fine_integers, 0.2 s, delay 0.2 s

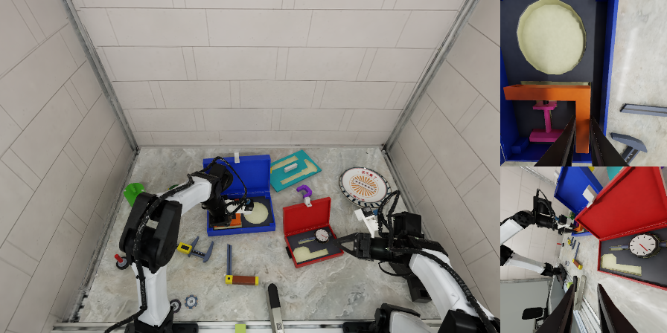R 214 -203 145, 35 84 -41, 23 -50 -83, 30. L 345 138 43, 3 -25 -97, -100 -9 -1, 18. Camera -122 66 886, 65 -1 -76, -1 -100 1
21403,-20278,14493,-20327,-285,-5155,2990,34538,13765,4253,21793,-19984,2899,1760

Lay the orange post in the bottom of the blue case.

21401,-20277,14497,-20329,-283,-5134,2895,34203,13775,3717,21856,-19906,2834,1110
